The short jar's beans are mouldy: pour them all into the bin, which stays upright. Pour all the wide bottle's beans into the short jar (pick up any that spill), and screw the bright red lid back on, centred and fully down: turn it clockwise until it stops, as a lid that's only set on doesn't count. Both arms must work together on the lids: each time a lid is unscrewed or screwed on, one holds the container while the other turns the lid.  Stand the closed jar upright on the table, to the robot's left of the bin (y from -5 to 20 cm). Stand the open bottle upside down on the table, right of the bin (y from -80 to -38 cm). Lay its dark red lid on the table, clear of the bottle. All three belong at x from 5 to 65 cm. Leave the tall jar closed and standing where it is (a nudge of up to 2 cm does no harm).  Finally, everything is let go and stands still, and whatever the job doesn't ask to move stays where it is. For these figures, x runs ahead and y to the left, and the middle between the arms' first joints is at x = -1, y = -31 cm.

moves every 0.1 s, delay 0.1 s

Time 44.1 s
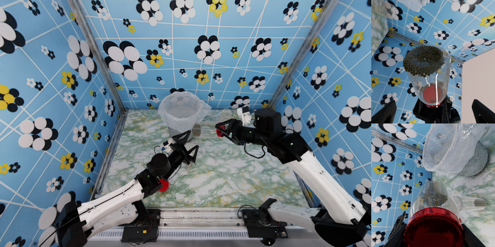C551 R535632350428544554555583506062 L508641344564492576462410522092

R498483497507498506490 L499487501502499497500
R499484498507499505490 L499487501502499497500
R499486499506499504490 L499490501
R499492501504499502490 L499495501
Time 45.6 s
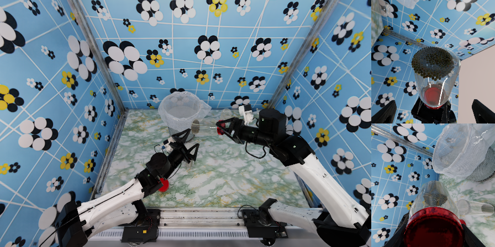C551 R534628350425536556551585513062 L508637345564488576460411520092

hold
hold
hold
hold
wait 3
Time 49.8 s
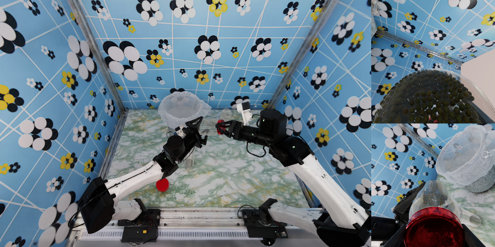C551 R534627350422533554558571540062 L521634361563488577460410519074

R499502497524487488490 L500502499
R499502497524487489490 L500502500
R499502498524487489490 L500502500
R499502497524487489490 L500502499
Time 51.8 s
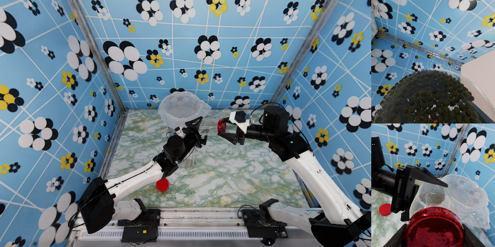C551 R534626350412526539533475591062 L521635361563489577460411519074

R517492486
R517491486
R514495484498497499490 L500497500
R510501486496497499490 L500497499
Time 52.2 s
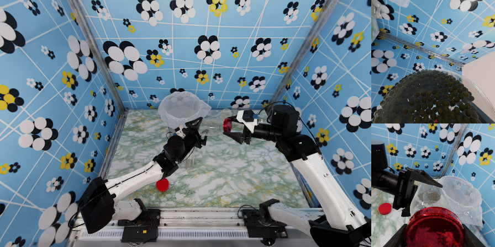C551 R540622348412524541534472590062 L521636361563490577461410520074

R508504487495497498490 L501497499
R507505488495498499490 L501497499
R507503488496498499490 L500497499
R507503488496498499490 L500497500
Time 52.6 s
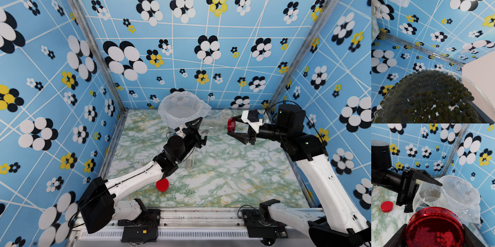C551 R542620346412525540533472590062 L521636361563490577461410520074

R507502488496498500490 L500497500
R505503490496498500490 L500497500
R503504491496498500490 L500497500
R501505492496498500490 L500497500
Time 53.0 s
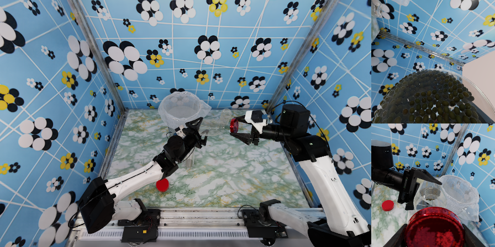C551 R544620345412525540533472590062 L521636361563490577461410520074

R500505493496498500490 L500497500
R500505494496499500490 L500497500
R500505494496499500490 L500498500
R500505495496499500490 L500498500
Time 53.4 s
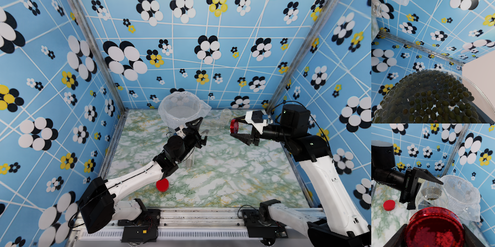C551 R544620344412526539532473591062 L521635361563489577461410520074

R500504496
R500503498
R500502499
hold
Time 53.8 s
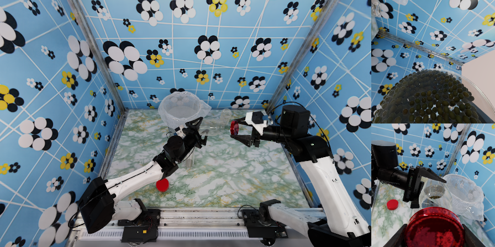C551 R544621343411527537531475592062 L521635361563489577461410520074

hold
hold
R513502495499502499490
R525504490498503498490
R528517487495506495490
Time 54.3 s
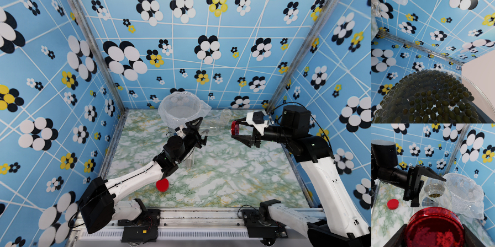C551 R547621343412527539533476591062 L521635361563489577461410519074

R521528483492506493490
R512531485491504494490
R511541491488506493490
R513548497486509491490
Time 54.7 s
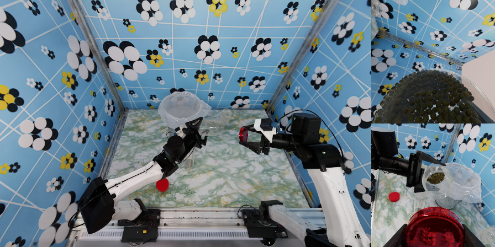C551 R554626338416533543538479590062 L521635361563489577461410519074

R514550500486511490490
R515550501487511489490
R515550502487512489490
R514547503487511489490
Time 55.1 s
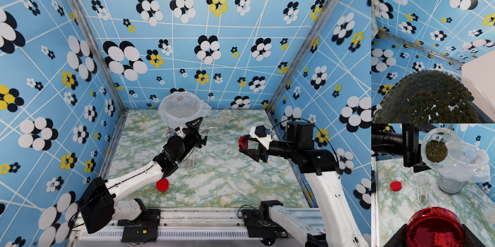C551 R557640337423545545544487589062 L521635361563489577460410520074

R515549505486512489490
R514550505486512489490
R513548504486511490490
R513547504487511489490
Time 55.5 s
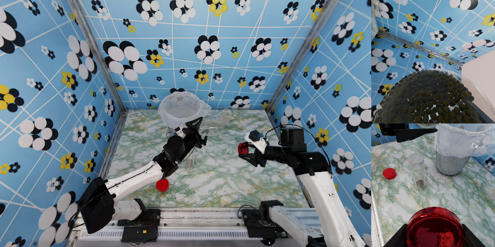C551 R561654338432558545552494585062 L521635361563489577460410520074

R513546505487511489490
R512545505488510489490
R513546506488511489490
R514546506488511488490
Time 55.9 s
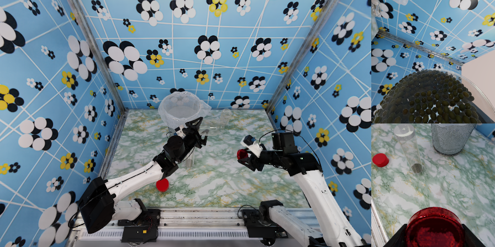C551 R565667337442570543559500580062 L521635361563489577460410520074

R514544506489511489490
R515545504489511488490
R516546503489511488490
R515544502489510488490
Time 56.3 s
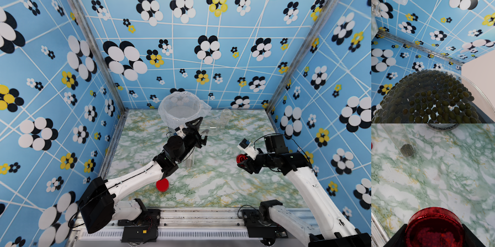C551 R568681337454581537567504574062 L521635361563489577460410520074

R516544500489510488490
R516545499489511488490
R516543498490510488490
R517543497490510487490
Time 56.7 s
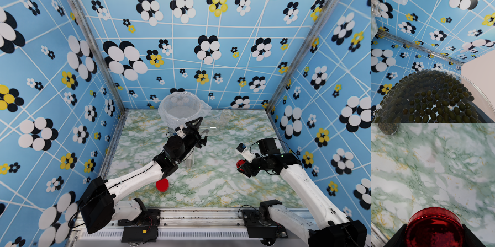C551 R573694336466589530574506567062 L521635361563489577460410520074

R518544496490511487490
R517542496491510487490
R516540495492509488490
R514535496493508489490
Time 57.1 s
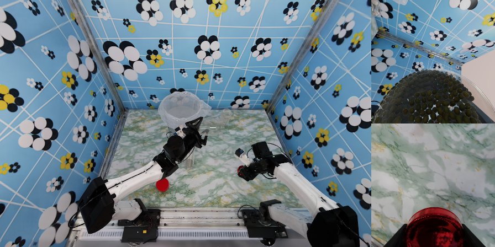C551 R577707333478595521580505560062 L521635361563489577460410520074

R513531496494507490490
R510524497496505492490
R508520498498504494490
R506518499499502495490
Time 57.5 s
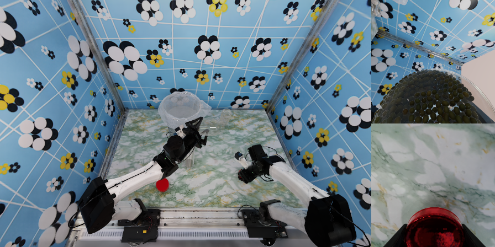C551 R580715332486598517584503554062 L521635361563489577460410520074

R504519498499502496490
R504518498498501496490
R503513498499501496490
R503512499499500497490
